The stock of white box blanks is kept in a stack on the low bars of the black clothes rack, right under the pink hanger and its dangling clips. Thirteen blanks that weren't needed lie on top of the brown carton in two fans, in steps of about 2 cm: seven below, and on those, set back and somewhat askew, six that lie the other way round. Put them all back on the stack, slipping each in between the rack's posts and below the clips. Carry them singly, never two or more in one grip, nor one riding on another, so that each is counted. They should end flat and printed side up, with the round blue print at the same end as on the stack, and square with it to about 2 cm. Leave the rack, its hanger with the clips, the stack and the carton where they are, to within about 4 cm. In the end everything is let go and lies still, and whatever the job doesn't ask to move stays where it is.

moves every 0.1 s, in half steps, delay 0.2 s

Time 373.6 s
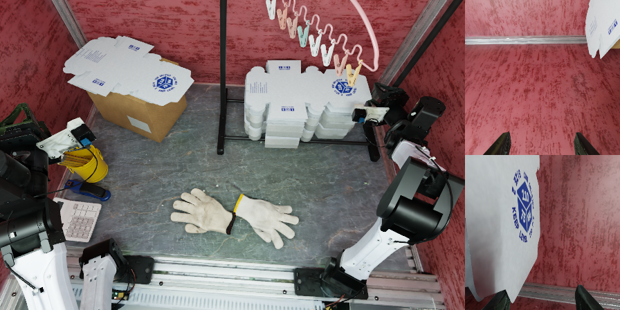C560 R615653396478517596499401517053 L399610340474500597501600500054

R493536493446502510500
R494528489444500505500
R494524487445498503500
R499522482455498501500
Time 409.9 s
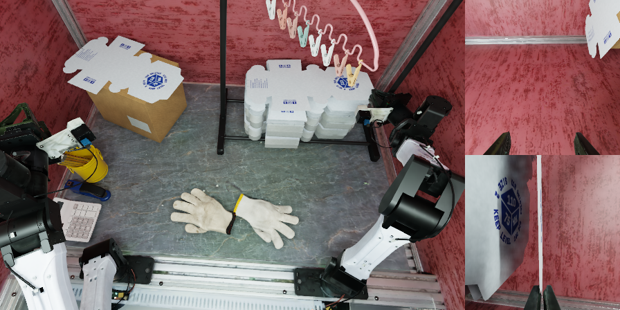C560 R615651396469514594497401514001 L399610340474500597501600500054

hold
hold
hold
R498498500500500500540
R498498500500500500540
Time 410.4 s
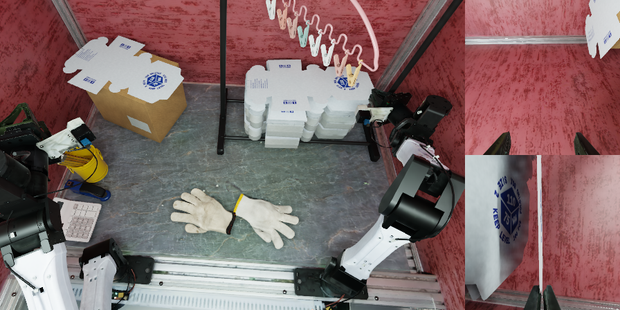C560 R615652396469514594497401514001 L399610340474500597501600500054

R500498500500500500539
R500498500500500500514
R500498500500500500508
hold
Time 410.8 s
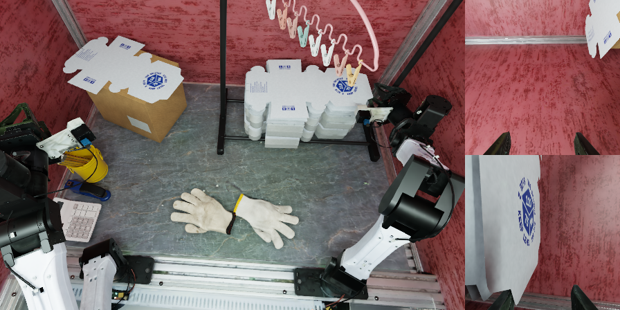C560 R615652396469514594497401514052 L399610340474500597501600500054

hold
hold
R500510500485504504500
R500524500468508509500
R500532498456512511500
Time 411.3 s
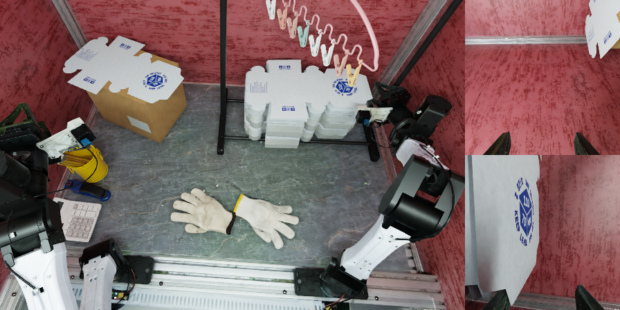C560 R615652396469515594498401515053 L399610340474500597501600500054

R499536494448514510500
R498524488444514505500
R496512485445514503500
R499500482458510499500
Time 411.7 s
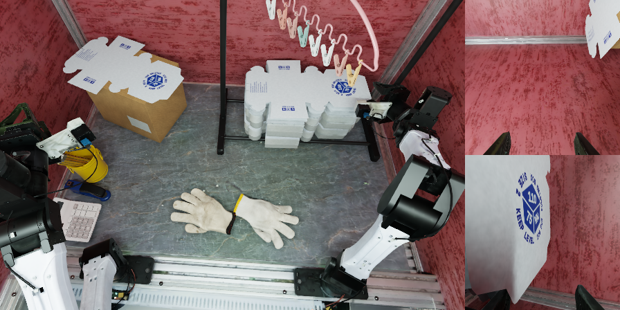C560 R616654398474533591503406535053 L399610340474500597501600500054

R500500478466506499500
R506504464484502501500
R509496455498498500500
R511484443512498500500
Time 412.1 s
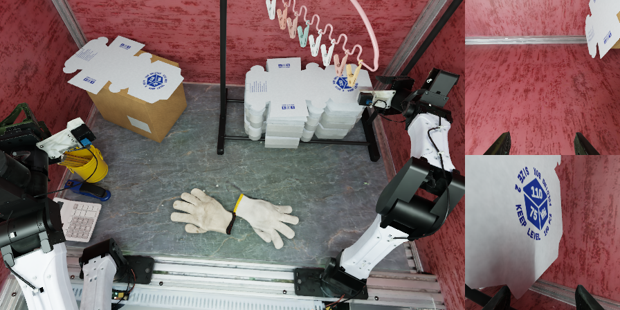C560 R616649397478546586502412547053 L399610340474500597501600500054

R511462433520500499500
R497446443527500498500
R481442454529500499500
R457454465526500500500
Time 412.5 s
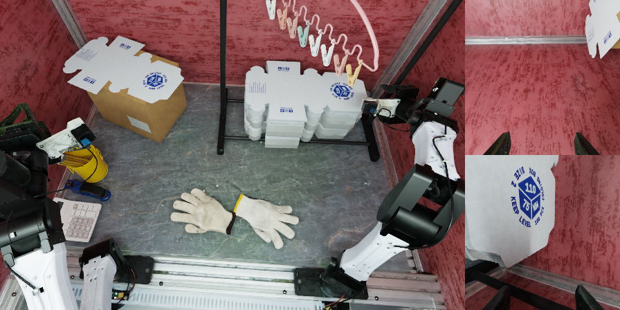C560 R618649388481543588503411545053 L399610340474500597501600500054

R442470468522500502500
R427480472520500503500
R417484477518502501500
R422488479516504501500
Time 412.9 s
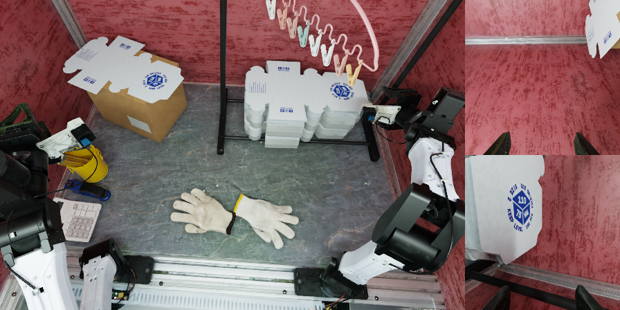C560 R610645382481535592503407536053 L399610340474500597501600500054

R426490480514506502500
R430492481514510502500
R434496479512510502500
R432496481512512502500
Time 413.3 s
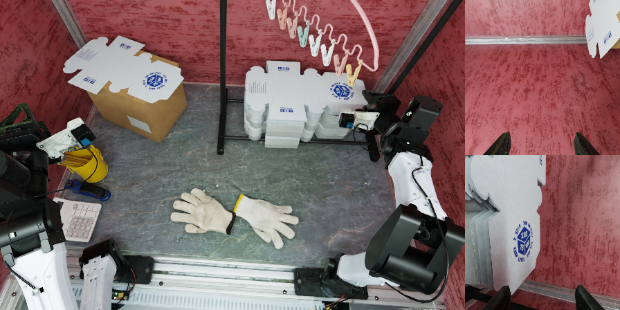C560 R595645379480530593503405532053 L399610340474500597501600500054

R434494483514514502500
R436494484512516504500
R437494486512516504500
R439490488514518504500
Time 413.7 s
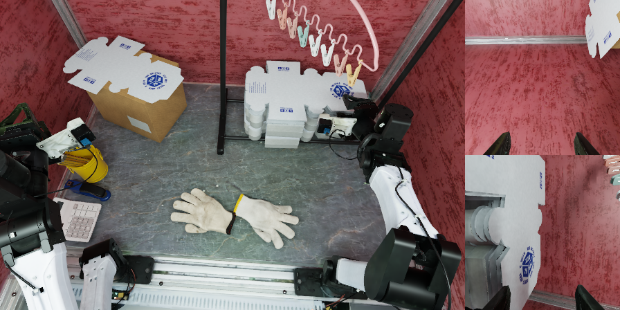C560 R580646376481528594503404529053 L399610340474500597501600500054

R439492488514518504500
R437492490512518504500
R438488492514518504500
R440486492514518504500
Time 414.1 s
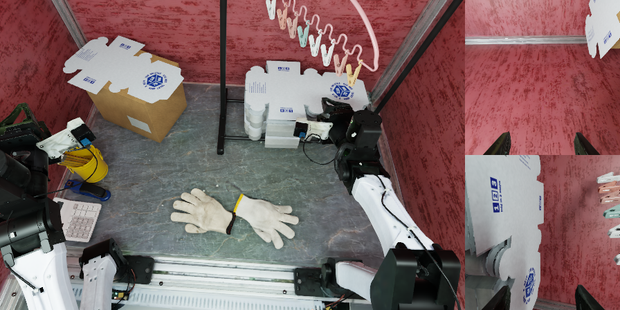C560 R566646374483525595503403526053 L399610340474500597501600500054

R440488492514518504500
R440490494514518504500
R440492496514518504500
R439500502511518506500
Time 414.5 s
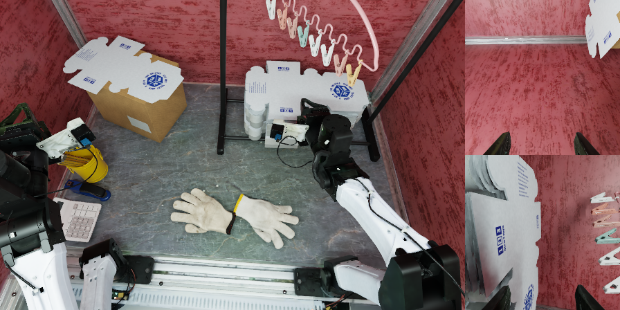C560 R551644372485521597503402521053 L399610340474500597501600500054

R438504506509518506500
R436498508511518506500
R433484512515516506500
R433476514517514509500
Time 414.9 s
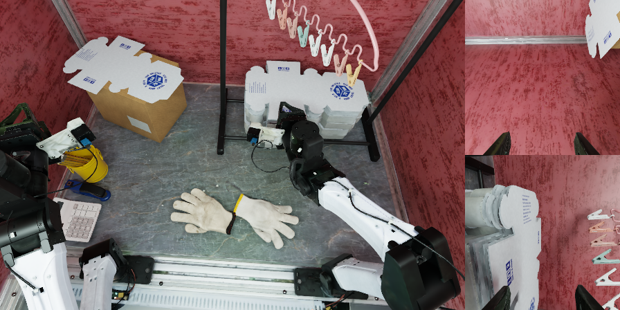C560 R537648371488520597502402521053 L399610340474500597501600500054

R433476516517514509500
R431482515515514510500
R427488515515514508500
R429490513515512508500
